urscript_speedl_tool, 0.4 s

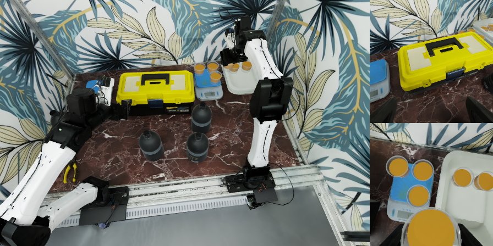R 195 639 722, -14 84 52, 96 -1 28, 62. L -259 573 446, 25 47 85, 96 0 -28, 86. Camera 852, -2 86 51, 100 2 0

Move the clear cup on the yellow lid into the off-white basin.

speedl(in_tool([-0.028, 0.105, 0.072, 0.02, 0.00, 0.00]), a=5) # right
rq_move(91) # right
speedl(in_tool([0.000, 0.000, 0.000, 0.00, 0.00, 0.00]), a=5) # left
rq_move(11) # left
